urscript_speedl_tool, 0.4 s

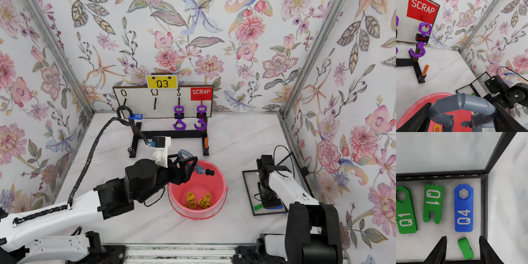R 298 828 322, 27 96 1, 5 -1 -100, 39. L -35 565 360, 65 22 72, 71 -53 -47, 75. Camera 880, 1 77 64, 100 -1 0

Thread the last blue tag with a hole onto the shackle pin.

speedl(in_tool([-0.012, 0.001, 0.039, 0.00, 0.00, 0.00]), a=5) # right
rq_move(146) # right
speedl(in_tool([0.000, 0.000, 0.000, 0.00, 0.00, 0.00]), a=5) # left
rq_move(165) # left
